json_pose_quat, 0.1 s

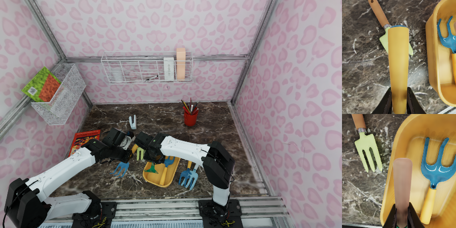R 212 15 108, 23 15 -96, -16 -97 -19, 16. L 226 148 123, 32 -29 -90, -44 -89 13, 18. Camera -152 -79 873, 66 0 -75, -2 -100 -2
{"right": {"position": [0.212, 0.015, 0.108], "rotation": [0.087, -0.986, 0.089, -0.108], "gripper": 0.016}, "left": {"position": [0.226, 0.148, 0.123], "rotation": [0.109, 0.953, -0.208, 0.191], "gripper": 0.018}}

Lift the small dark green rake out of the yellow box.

{"right": {"position": [0.220, -0.005, 0.119], "rotation": [0.095, -0.986, 0.088, -0.106], "gripper": 0.000}, "left": {"position": [0.228, 0.120, 0.120], "rotation": [0.097, 0.956, -0.197, 0.195], "gripper": 0.000}}
